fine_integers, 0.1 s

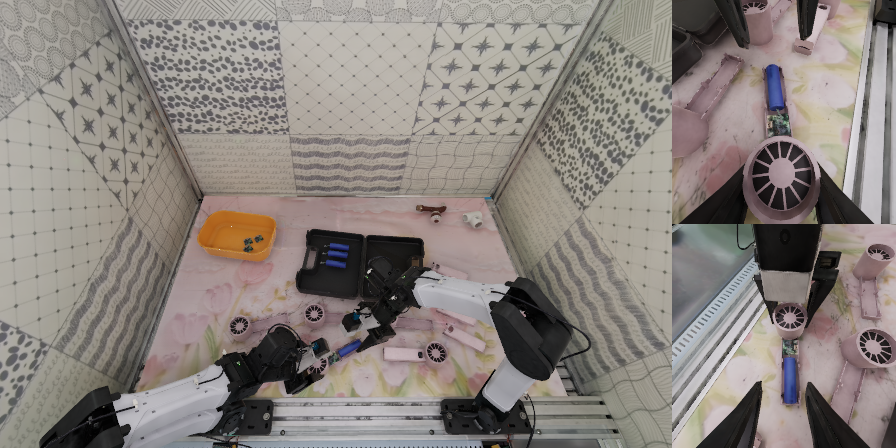R 158 0 83, -37 60 -71, 88 48 -5, 43. L 110 106 30, 23 -66 -71, -94 -34 1, 58. Camera -120 62 886, 64 -1 -77, -1 -100 1
15791,23,8335,-12550,-20542,-4501,4289,11037,10648,2958,20981,-14704,8508,5755

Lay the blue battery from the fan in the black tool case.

16209,1028,5896,-12451,-20890,-5088,4389,11103,10546,3166,20914,-14671,8610,3956
